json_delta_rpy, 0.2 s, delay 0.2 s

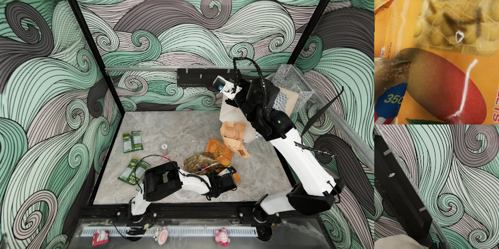R 361 -117 548, 98 19 -3, 12 -47 87, 3. L 190 -117 41, 65 -26 -72, -68 -63 -38, 13. Camera -153 60 887, 65 0 -76, 0 -100 0

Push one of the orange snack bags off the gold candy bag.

{"right": {"grip": 0.00}, "left": {"position": {"x": -1.5, "y": 3.0, "z": -10.4}, "rotation": {"roll": 1.8, "pitch": 0.6, "yaw": 0.5}, "grip": 0.13}}
